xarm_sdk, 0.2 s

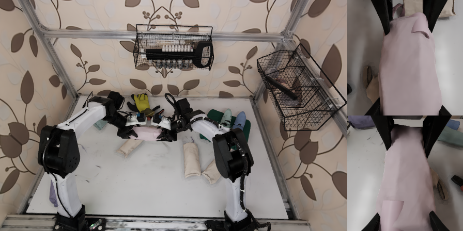R 375 12 121, -1 81 -58, 100 1 -1, 49. L 377 108 126, -1 -61 -79, -100 0 1, 50. Camera -142 -67 885, 64 1 -77, 2 -100 0
right.set_servo_cartesian([375.2, 12.2, 120.8, -179.3, -54.3, 90.2])
right.set_gripper_position(433)
left.set_servo_cartesian([377.2, 107.7, 126.1, 179.5, -37.8, -89.9])
left.set_gripper_position(442)

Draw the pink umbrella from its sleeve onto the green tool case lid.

right.set_servo_cartesian([375.1, -14.1, 122.0, -178.6, -54.3, 89.2])
right.set_gripper_position(56)
left.set_servo_cartesian([377.3, 134.8, 125.0, 179.2, -37.5, -89.4])
left.set_gripper_position(378)
